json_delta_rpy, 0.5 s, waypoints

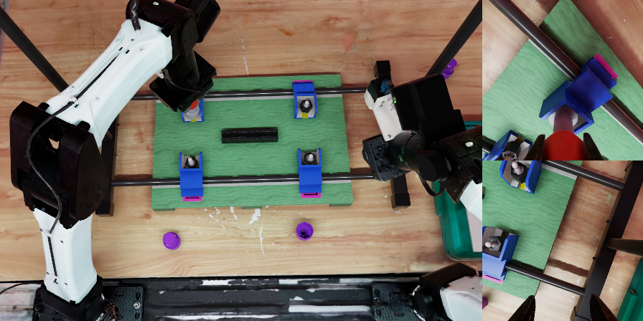R 248 -215 133, 36 13 -92, 34 -94 0, 50. L 367 119 93, -1 0 -100, 71 -70 0, 30. Camera -7 3 846, 32 3 -95, -1 -100 -3

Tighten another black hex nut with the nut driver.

{"right": {"position": {"x": -0.2, "y": 0.0, "z": -0.2}, "rotation": {"roll": 0.0, "pitch": 0.1, "yaw": 0.0}}, "left": {"position": {"x": -1.8, "y": 1.7, "z": -1.9}, "rotation": {"roll": 0.2, "pitch": 0.3, "yaw": -69.7}, "grip": 0.19}}
